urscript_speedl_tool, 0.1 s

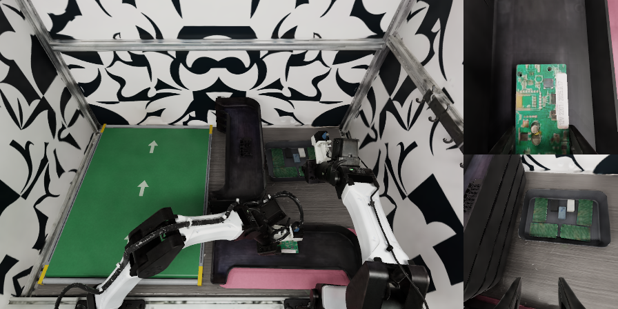R 255 694 480, -18 74 65, 98 9 16, 36. L 157 878 298, 51 86 -3, -2 -2 -100, 47. Camera 911, 1 79 61, 100 -1 0

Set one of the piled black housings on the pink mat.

speedl(in_tool([0.000, 0.000, 0.000, 0.00, 0.00, 0.00]), a=5) # right
rq_move(152) # right
speedl(in_tool([-0.002, -0.002, 0.003, 0.03, -0.03, 0.00]), a=5) # left
rq_move(144) # left
